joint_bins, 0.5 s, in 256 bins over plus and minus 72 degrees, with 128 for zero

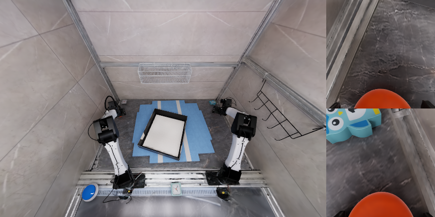R joints -19 137 101 -16 0 -1, 565 -498 16, 58 -19 -79, -31 -95 0, 80. L joints 21 133 99 -20 2 1, 548 507 28, 55 19 -81, 34 -94 0, 79. Camera -42 90 799, 64 -2 -77, -3 -100 0

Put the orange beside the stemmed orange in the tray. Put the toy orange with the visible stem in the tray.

128 128 129 128 127 128 220 128 128 128 128 127 128 220
